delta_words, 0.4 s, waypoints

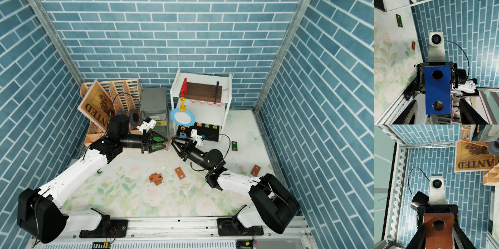R -53 601 404, -84 -26 47, -23 97 11, 34. L -93 593 388, 97 23 7, 23 -97 -11, 54. Camera 894, 0 77 64, 100 -1 0

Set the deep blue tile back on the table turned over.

R right 0 close 6 L right 15 down 4 near 2 tipaway 0 open 1
